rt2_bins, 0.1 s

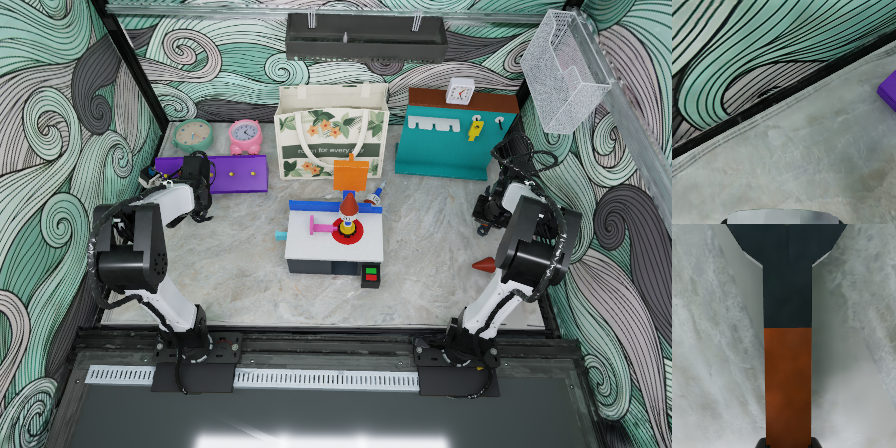R 353 -439 50, 31 -14 -94, -40 -92 1, 18. L 328 440 106, 22 76 -61, 88 -43 -22, 44. Camera -194 -12 931, 51 0 -86, 1 -100 1

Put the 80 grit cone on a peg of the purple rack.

0 128 128 128 128 128 128 255 143 116 132 109 138 100 255
